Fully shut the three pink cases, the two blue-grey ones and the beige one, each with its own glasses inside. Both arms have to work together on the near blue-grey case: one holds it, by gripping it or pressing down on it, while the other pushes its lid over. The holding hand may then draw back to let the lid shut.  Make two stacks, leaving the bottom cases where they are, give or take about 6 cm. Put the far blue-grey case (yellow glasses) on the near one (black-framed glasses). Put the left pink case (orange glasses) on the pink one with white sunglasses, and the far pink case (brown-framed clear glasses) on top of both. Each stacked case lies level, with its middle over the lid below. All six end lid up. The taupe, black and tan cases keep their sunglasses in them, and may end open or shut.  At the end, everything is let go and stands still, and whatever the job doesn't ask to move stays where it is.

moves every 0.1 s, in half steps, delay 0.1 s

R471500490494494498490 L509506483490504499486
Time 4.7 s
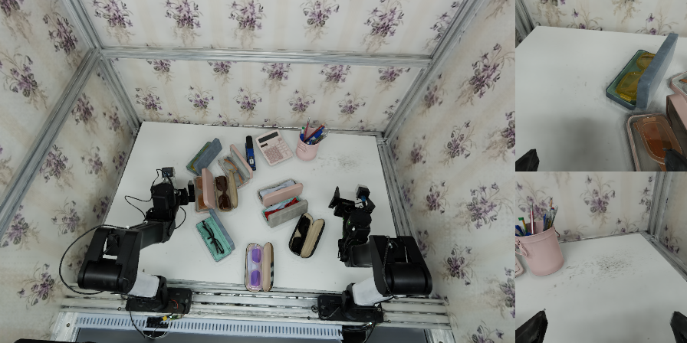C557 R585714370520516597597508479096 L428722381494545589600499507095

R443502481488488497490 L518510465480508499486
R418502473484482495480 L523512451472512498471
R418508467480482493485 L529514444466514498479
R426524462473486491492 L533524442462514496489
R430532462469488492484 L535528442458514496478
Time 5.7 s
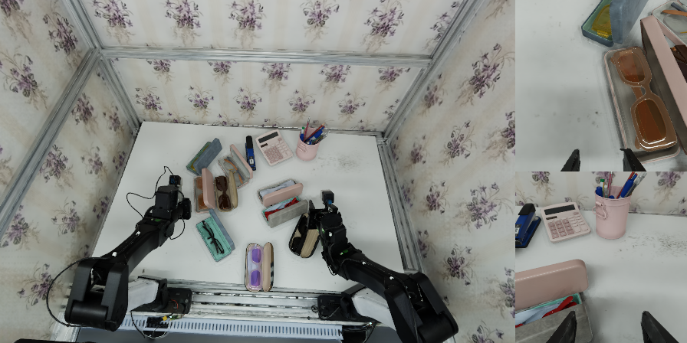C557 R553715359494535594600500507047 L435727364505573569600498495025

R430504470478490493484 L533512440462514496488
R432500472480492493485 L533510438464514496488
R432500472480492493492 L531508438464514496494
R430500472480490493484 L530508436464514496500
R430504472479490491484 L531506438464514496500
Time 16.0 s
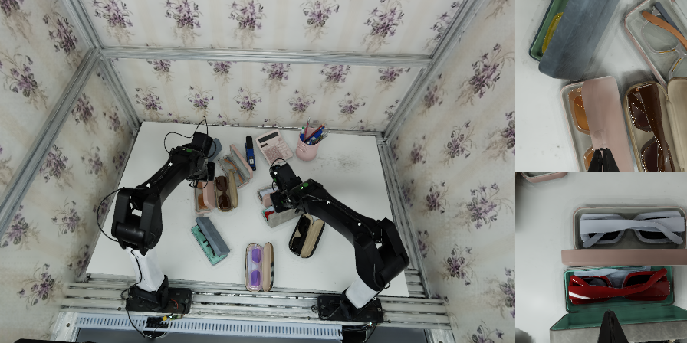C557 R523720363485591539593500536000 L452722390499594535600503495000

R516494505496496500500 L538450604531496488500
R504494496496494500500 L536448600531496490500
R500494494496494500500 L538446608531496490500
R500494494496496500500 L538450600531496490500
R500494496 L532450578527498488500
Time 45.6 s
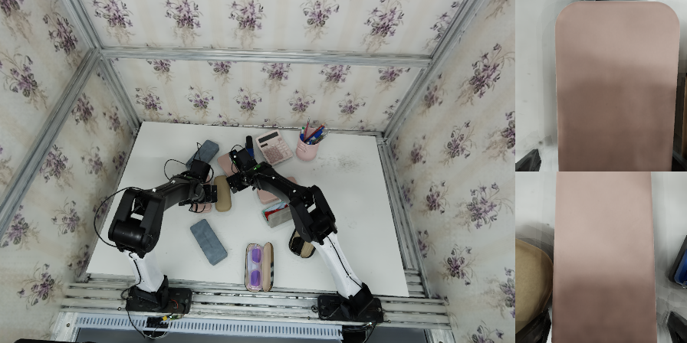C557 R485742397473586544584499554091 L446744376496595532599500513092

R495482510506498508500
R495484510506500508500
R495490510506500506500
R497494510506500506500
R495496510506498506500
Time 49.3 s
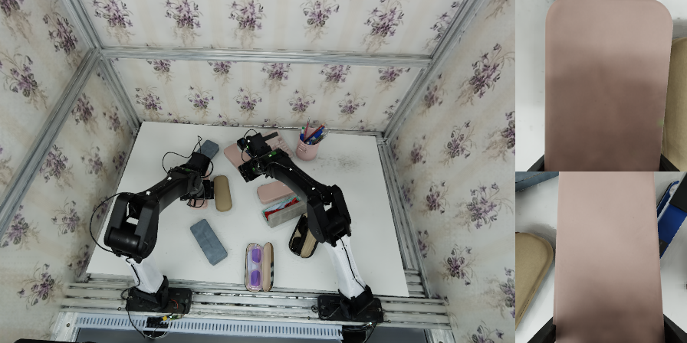C557 R495723397468585542579500561069 L448734376497596529600502506069

R577442478504478504490 L567436516508542496490
R573454480506478504490 L567444516508542496490
R573460476506476506490 L571450516508542496490
R541456488508480508490 L555462515506532496490
R540448492513480509490 L557472513506532496490
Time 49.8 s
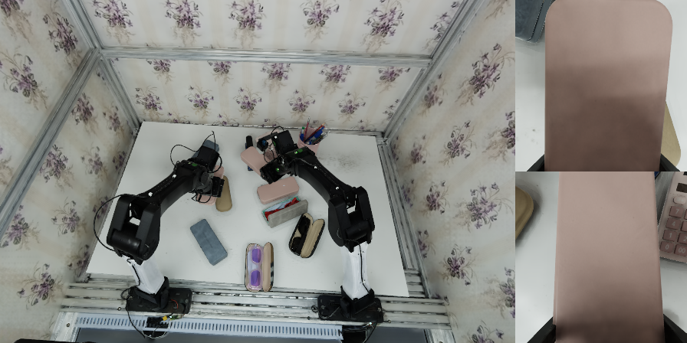C557 R514721393466587536574502567069 L458727377504595530599501483069

R544446492513478509490 L561482515504534498490
R559452483511476509490 L575484516504538498490
R543452490511482509490 L563484516504530496490
R549454489510482507490 L563480516506532496490
R549458483508478508490 L563480516504534496490
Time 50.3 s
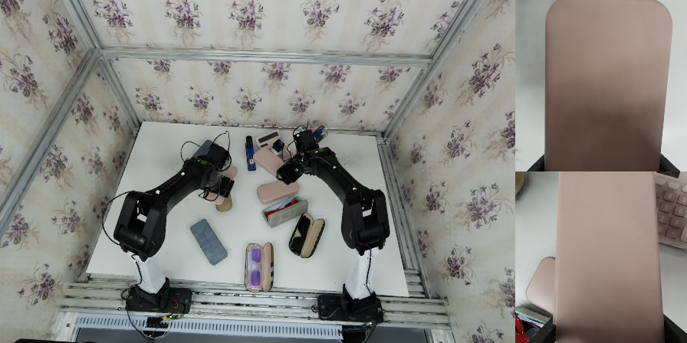C557 R528719392462586534569502573069 L467727377510595528594501466069

R559460477508476508490 L573482518504538496490
R543462480506480508490 L565482514506532494490
R549462479506480508490 L565484510504532494490
R549462475506478508490 L567482512504534494490
R560466469504476508490 L577482518506538494490
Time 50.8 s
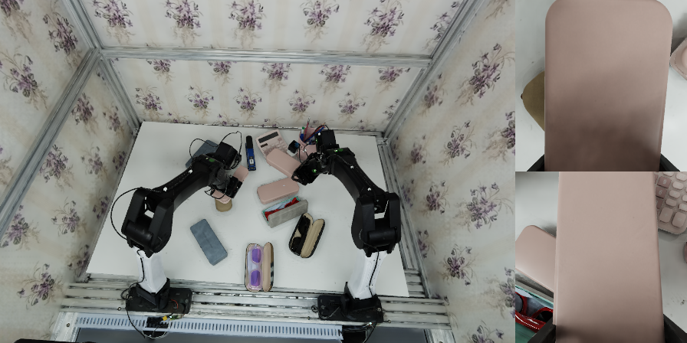C557 R540718391459585533564501577069 L474727378514596526588501452069

R542466472504480506490 L565482512506532494490
R545464473504480506490 L565482508504532494490
R546466469504476506490 L567482510504534496490
R556466467502474508490 L579482514504540494490
R543464474502480508490 L565482508504532494490
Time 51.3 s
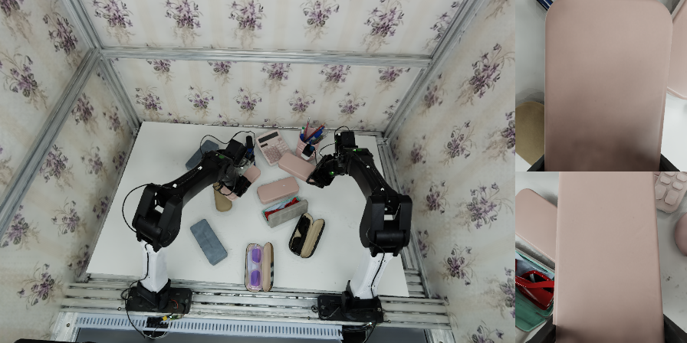C557 R553718388456585530557501582069 L483726380518596524578501437069

R545462475504480508490 L562486504502534494490
R547462479504478508490 L564488504502534494490
R555462477505474510490 L577490508502540494490
R539468482503480510490 L564490502502532494490
R541480478499480510490 L554496499502530494490
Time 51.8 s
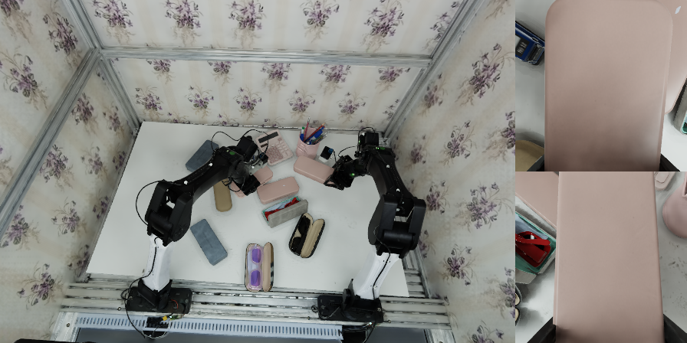C557 R568716385454584527550499587069 L493727382522595520565501424069

R535490474495480510490 L542498498502526494490
R535488474497478510490 L542500504502524494490
R535484476497482510490 L544500504502522492490
R521482477497486510490 L542494504504518492490
R507482482497486512490 L536488500504514492490
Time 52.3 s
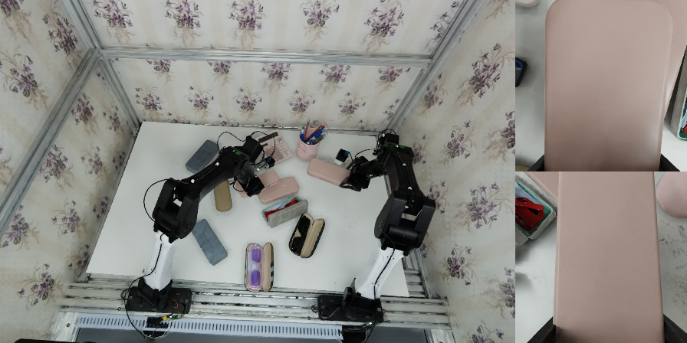C557 R581716383452584525543498590069 L498730382524596516554500416069

R501484482497488512490 L532484502504510492490
R499484484495490512490 L530482504503508490490
R501484484495492512490 L530482504503508490490
R501482486495492512490 L528482504504506492490
R499482486495494512490 L524486505504506492490
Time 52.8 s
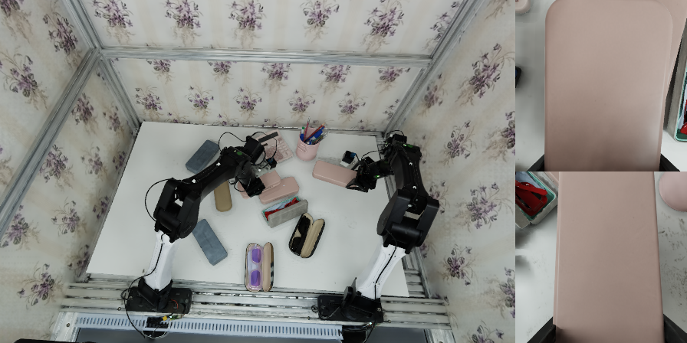C557 R586715382452585522538497593069 L500730382525596515551500414069

R497484484495494512490 L516492501502504494490
R495484484495494514490 L508500500
R489484487495496514490
R485484489495496514490
R481484489495498512490
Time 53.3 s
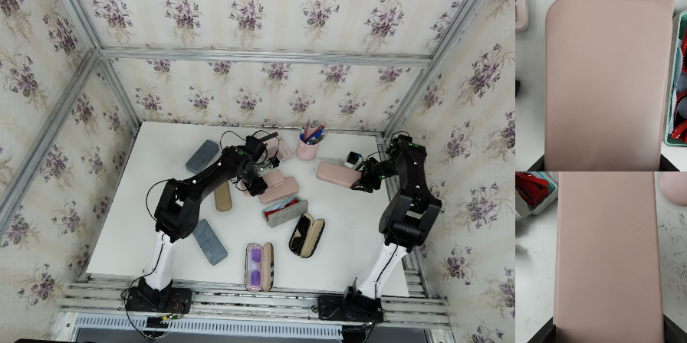C557 R589716381451585521536497593069 L502728382529595515549499413069

R479482491495498512490
R479484491495498512490
R479482491495498512490
R481486491497500512490
R485492491496500508490
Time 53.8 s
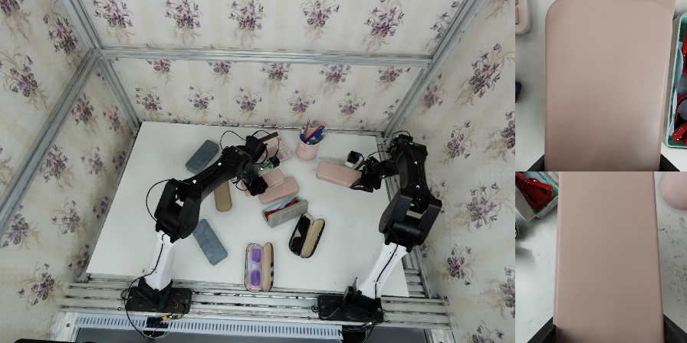C557 R589714381449583520535498594069 L503728383529594516549499413069

R492496492496500506490
R496498494
hold
hold
hold
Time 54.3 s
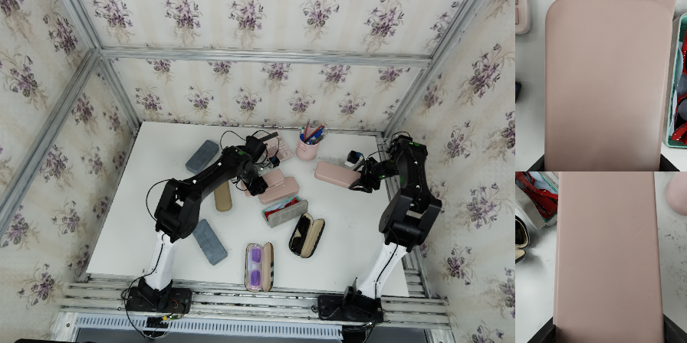C557 R587713380445582519535502594069 L503728383529594516549499413069

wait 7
L524508501500506502490
L548514501500512502490
L568516502500518500490
L572510500502520500490
L560500499502518500490
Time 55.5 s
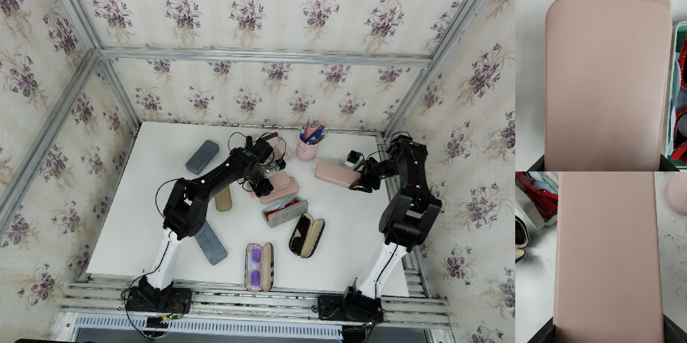C557 R587713380445582519535502594069 L508732383529595514546499411069

L542494500500514500490
L528498500500510500490
L518506497500508500490
L514510495498506500490
L514508497
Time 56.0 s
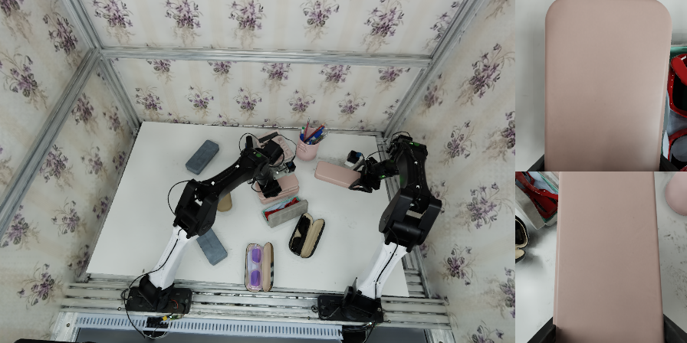C557 R587713380445582519535502594069 L516735383529595512539500408069

L512508497
L512504499
L512510499
L510514499
L508512498
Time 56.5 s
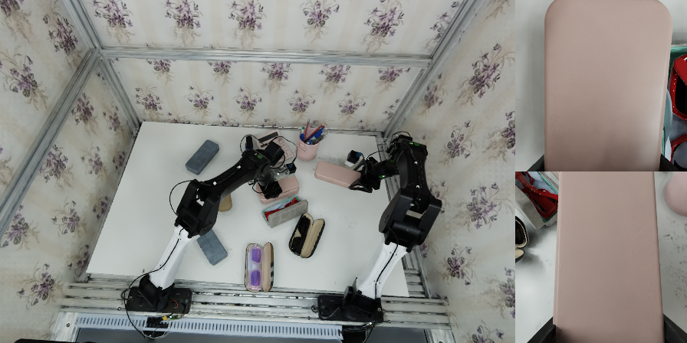C557 R587713380446582519535501594069 L517737383529595512538500408069

L506512496
L504510494
L504510494
L504510494
L504510494
L504510494
L504510494
L504510496
L504510496
L504510496
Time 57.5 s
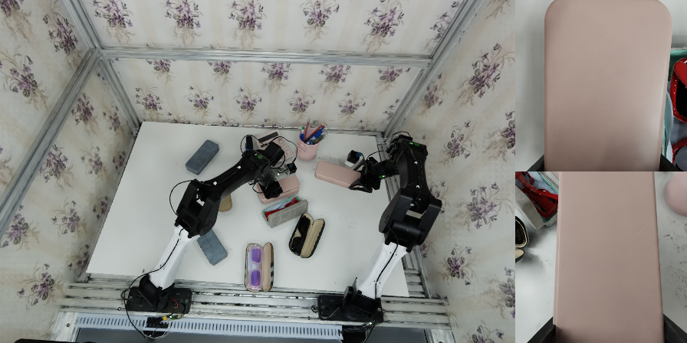C557 R587713380446582519535501594069 L518737383530595512537500407069

L502510496
L502510496
L502510496498502500519
L502508496500502500519
L502508496500500500515
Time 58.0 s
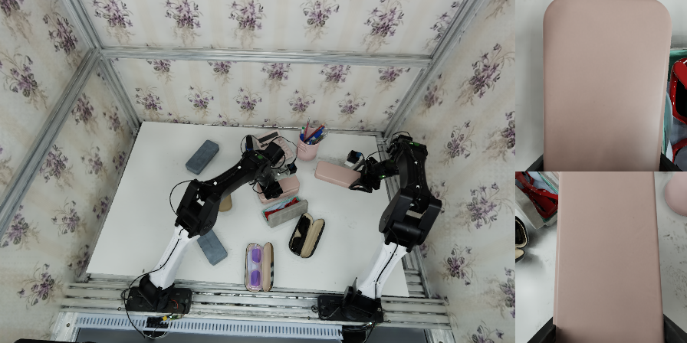C557 R587713380446582519535501594069 L518737383530595512537500407071

L494490502
L495476512
L495476510
L495446510
L496418508
L498418508
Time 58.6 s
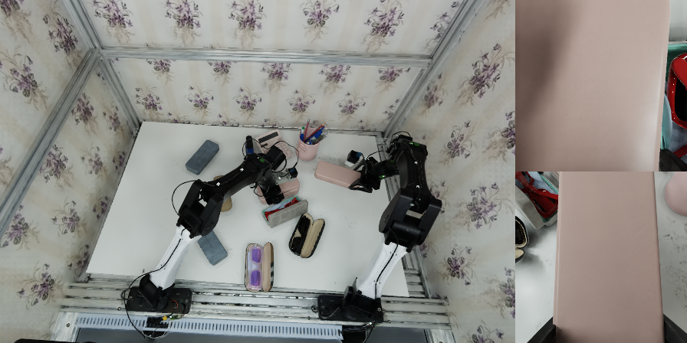C557 R587713380446582519535501594069 L519740381529595509535498406087

R474506503500492498490 L487406513504494498500
R448510507500484498490 L471404512502488500500
R444512507500484500490 L467410510502486500500
R426516508500480500490 L453420523504484498500
R422518508500478500490 L441436527504482498500
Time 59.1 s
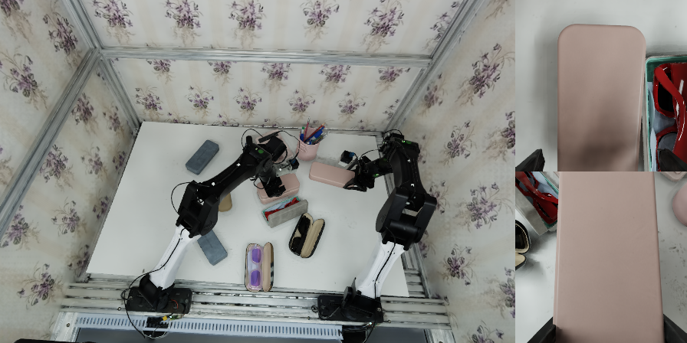C557 R581714381445582516529501596069 L518729383530595511537499407087

R414520509500476500490 L434446536504480498500
R436518504498482502490 L445456527504484498500
R438516505498482502490 L439466527504482498500
R434512510500480502490 L432472532504482498500
R423512512502478502490 L420470545506478496500
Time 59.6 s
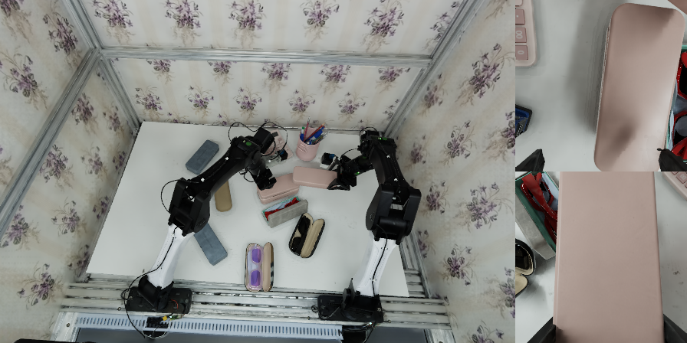C557 R567718383444582507515502599069 L508725388529595513545498411087

R432510506500480502490 L436464544510482493500
R440508501500484502490 L434462546510482493500
R452506503500486502490 L436462544510482493500
R452506505500488502490 L429464548510480493500
R462504502498490502490 L440466537510484493500
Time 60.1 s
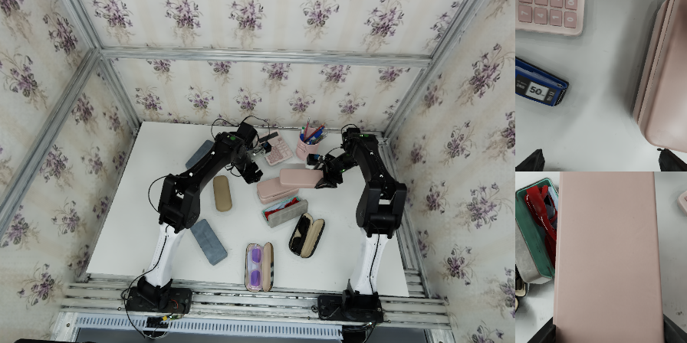C557 R556720384443582501503501600069 L496725395528594517554499416087

R472504496498492502490 L436466540510482493500
R486500495 L436464542510482493500
R496498494 L429462548510482493500
R496498494 L438464540510484493500
R496498494 L436466540510484493505
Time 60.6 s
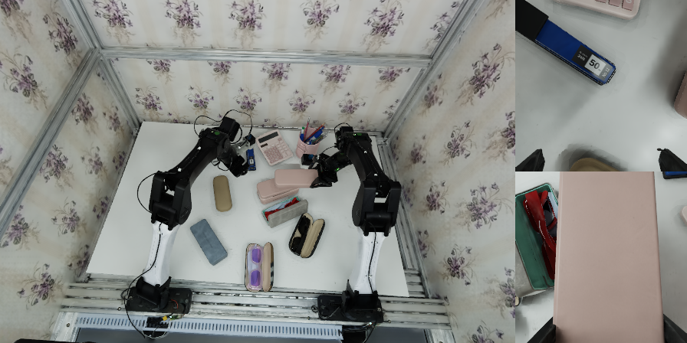C557 R551721385443582500499500600069 L481725403527594522565499424087

R498498494 L436466542510484493505
R498498494 L428466544510482493500
R498500496 L440466537508484494500
R496498498 L438474542510484495500
R498500498 L438480546510484493500
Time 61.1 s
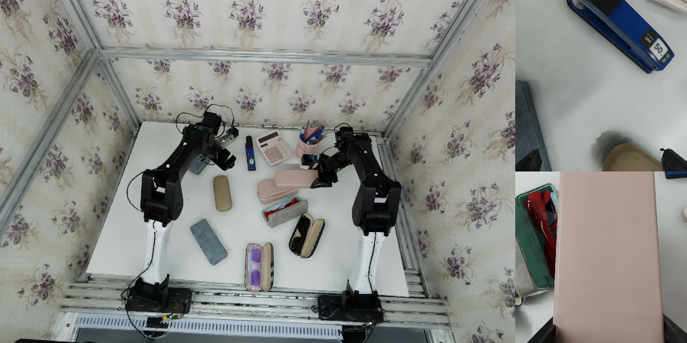C557 R551721385443582499499501600069 L468725410526593527573499431091

L433486554510482493500
L443488547510484495500
L443510547508482496500
L450530539504484496500
L450540537502482496500
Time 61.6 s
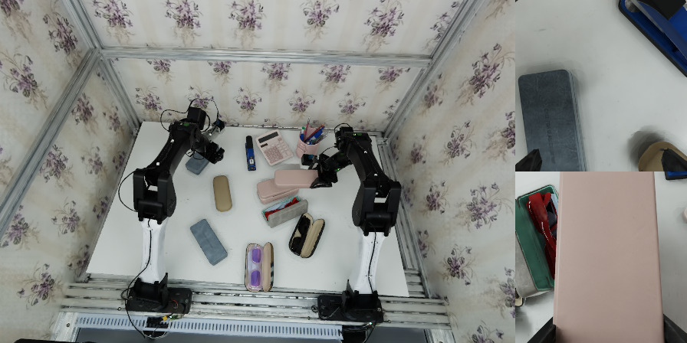C557 R551720385443582499499501600069 L457723417526591534579501438091

L450544533502484496500
L461534524502486496500
L469528520502488498500
L477526519500490498500
L477528517500490498500
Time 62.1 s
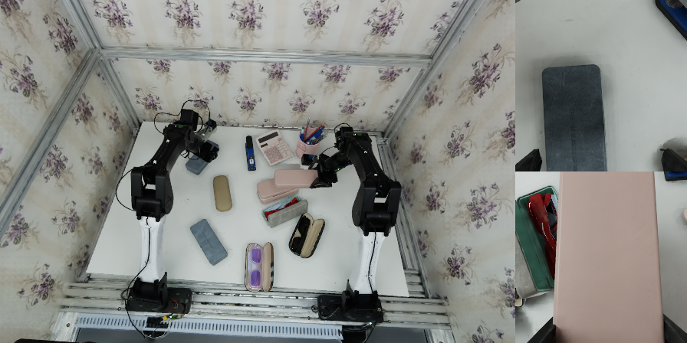C557 R551720385443582499499501600069 L450728422524590537583501444091

L475528515498490498500
L475522515500490498500
L475518515502492498500
L477518515502492498500
L477522511500492498500
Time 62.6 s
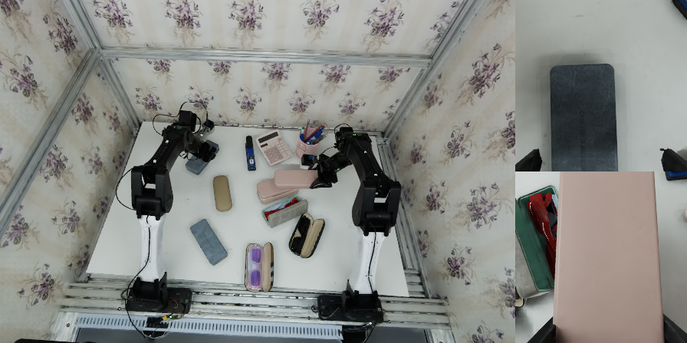C557 R551721384443582498499501600069 L448731424524589538585500447091

L482522507498492498500
L486522503496494498500
L488518503496496498500
L490516503
L490514503
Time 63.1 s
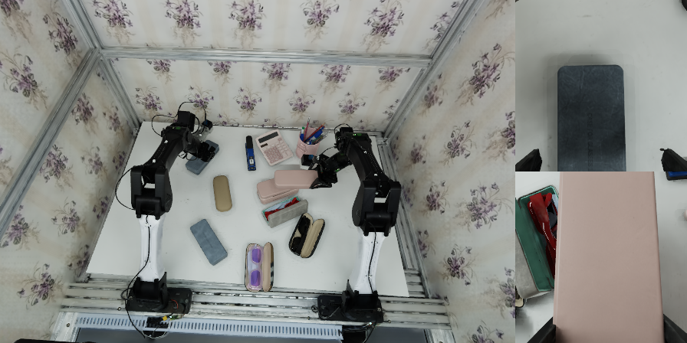C557 R551721384443582498499501600069 L447732425524589539585500448091

L488510503
L490506503
L494502502
hold
L502498502
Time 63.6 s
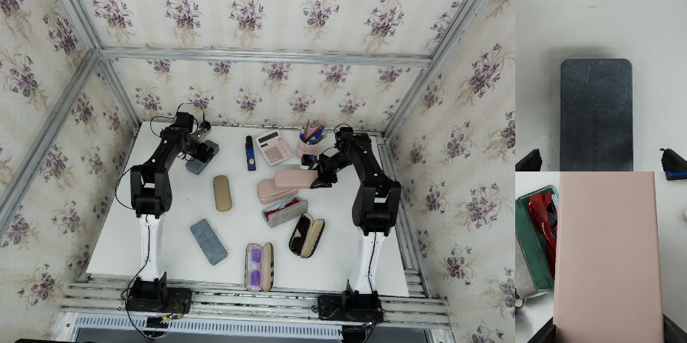C557 R551721385443582498499501600069 L445734425523590538586499449091

L502498502
L502498502
L502496502
L502496502
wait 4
R474504505500492500490 L498510504
R451508511500482500490 L497520510
R433512516500476500490 L496534508
